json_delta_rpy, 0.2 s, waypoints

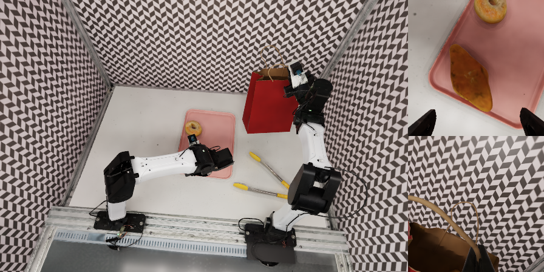R 532 -319 387, 96 29 2, 25 -85 46, 3. L 245 2 133, 50 16 -85, 41 -91 7, 92. Camera -130 -41 975, 51 3 -86, 8 -100 1

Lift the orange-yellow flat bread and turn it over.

{"right": {"position": {"x": 4.7, "y": -5.8, "z": -6.0}, "rotation": {"roll": -0.4, "pitch": -0.4, "yaw": -1.1}, "grip": 0.03}, "left": {"position": {"x": -1.8, "y": 4.2, "z": -18.7}, "rotation": {"roll": 3.1, "pitch": -0.2, "yaw": 5.8}, "grip": 1.00}}
